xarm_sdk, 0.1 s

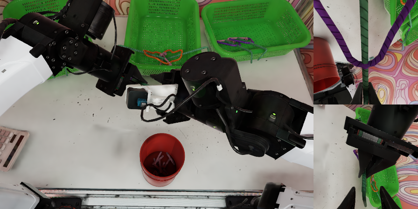R 239 2 277, 61 59 -53, 71 -12 69, 37. L 269 35 241, 8 -67 -74, 79 -42 45, 7. Camera -16 15 690, 45 -3 -89, -1 -100 3
right.set_servo_cartesian([238.9, 2.2, 277.1, 127.3, -29.8, 113.6])
right.set_gripper_position(350)
left.set_servo_cartesian([269.0, 35.5, 241.4, 148.5, 29.6, 45.3])
left.set_gripper_position(64)

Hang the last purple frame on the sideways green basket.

right.set_servo_cartesian([243.6, 8.6, 268.8, 127.8, -29.7, 113.7])
right.set_gripper_position(353)
left.set_gripper_position(41)
